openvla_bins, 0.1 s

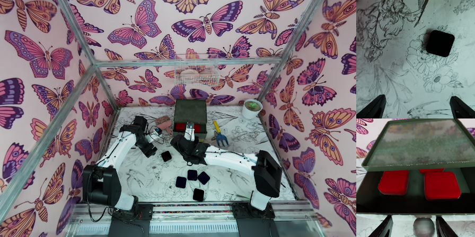R 53 98 826, 2 -37 93, 100 9 1, 56. L -165 172 848, 20 48 86, 65 59 -48, 81. Camera 898, -2 -63 -78

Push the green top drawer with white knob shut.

129 122 133 133 129 127 153 128 128 128 128 128 128 223
